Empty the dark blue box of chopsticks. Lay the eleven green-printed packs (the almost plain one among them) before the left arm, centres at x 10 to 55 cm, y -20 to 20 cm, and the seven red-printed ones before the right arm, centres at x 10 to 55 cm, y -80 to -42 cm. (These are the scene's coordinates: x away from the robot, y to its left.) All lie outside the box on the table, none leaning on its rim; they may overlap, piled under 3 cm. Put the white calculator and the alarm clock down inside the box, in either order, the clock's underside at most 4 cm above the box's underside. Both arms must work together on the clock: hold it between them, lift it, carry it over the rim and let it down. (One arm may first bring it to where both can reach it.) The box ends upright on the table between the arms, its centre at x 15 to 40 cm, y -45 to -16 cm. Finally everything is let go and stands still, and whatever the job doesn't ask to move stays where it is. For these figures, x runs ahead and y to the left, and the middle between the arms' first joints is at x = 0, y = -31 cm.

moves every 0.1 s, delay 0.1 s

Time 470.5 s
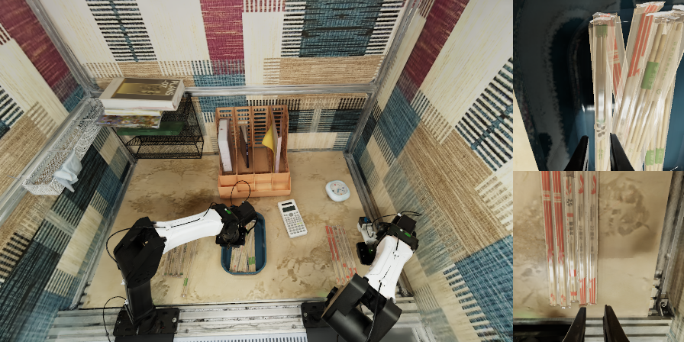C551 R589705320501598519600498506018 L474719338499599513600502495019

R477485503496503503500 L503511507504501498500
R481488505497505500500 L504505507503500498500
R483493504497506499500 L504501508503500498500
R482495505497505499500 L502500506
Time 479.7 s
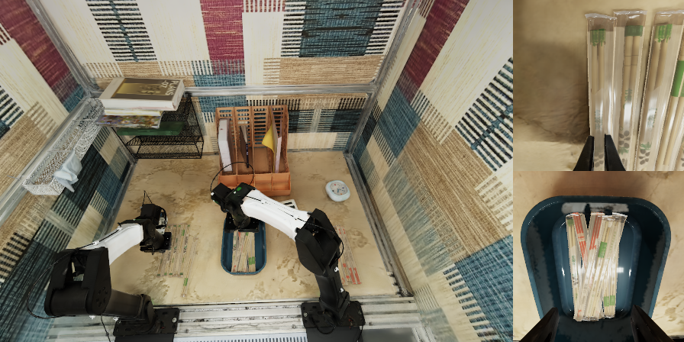C551 R485703344501600509600499501069 L405728337497599515600502504009

L503498502
L502498502
L501498501
L501498501
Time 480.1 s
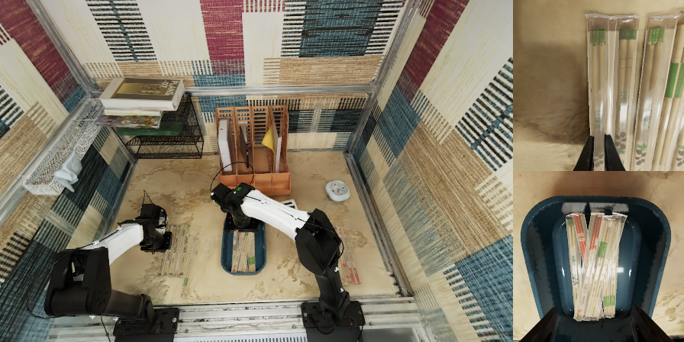C551 R485703344501600509600499502069 L405728338499599515600501503009

hold
hold
hold
hold
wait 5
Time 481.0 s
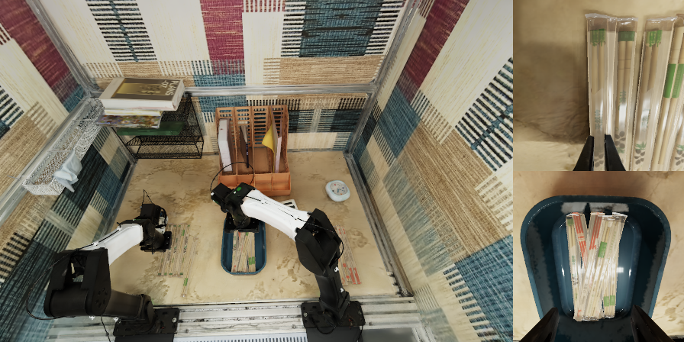C551 R485703344501600509600499502069 L405727338499599516600500503009

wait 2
R497506494503508500460 L500500500500499500514
R495512488506515500460 L500500500500499500510
R494519486507518500460 L500500500500500500507
R492518491509518502476
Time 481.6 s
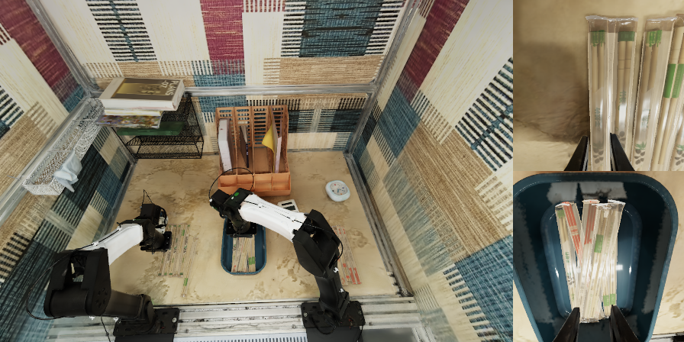C551 R485708339505600508600495496025 L405727338499599516600500503019

R493515502509515504486 L500485500
R494514508508511504500 L500470500
R494514511507507504500 L500458502
R494516511506504504500 L501453501
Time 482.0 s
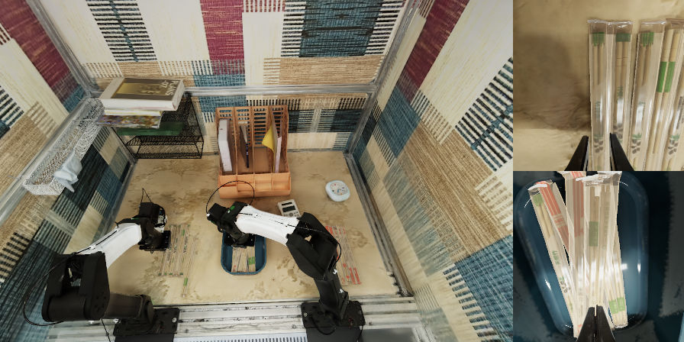C551 R485716336507599512599495484003 L405720339499598519600500503018

R495520509505503503500 L503455496
R496522508504502502500 L504459491495500500500
R496515508504502502500 L514464489494500500500
R495507508504501502500 L521470489494500500500
